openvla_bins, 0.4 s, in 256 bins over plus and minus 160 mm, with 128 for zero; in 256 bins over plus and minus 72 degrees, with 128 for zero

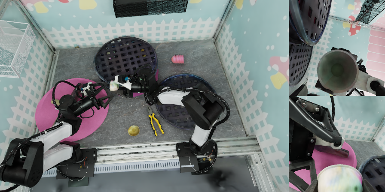R -146 -47 826, -98 -3 22, 8 -96 26, 57. L -176 -24 807, 81 -53 25, -14 -59 -79, 91. Camera 899, -2 -46 -89

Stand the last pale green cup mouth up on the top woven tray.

128 128 129 128 128 128 124 139 118 140 125 128 130 251
